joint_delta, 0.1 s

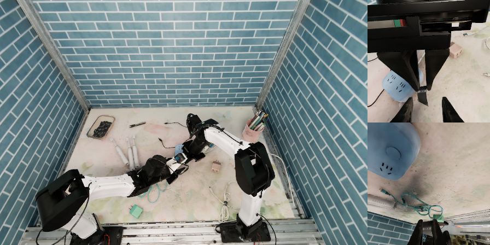R joints 28 106 83 -61 -26 83, 286 -69 104, -14 44 -89, -82 -56 -15, 13. L joints -53 91 40 22 -1 11, 259 -44 110, 54 -69 -49, -83 -52 -19, 38. Camera -133 -47 881, 65 -2 -76, -3 -100 0

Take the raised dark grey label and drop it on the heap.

R504495503503489500487 L504499502504487493499
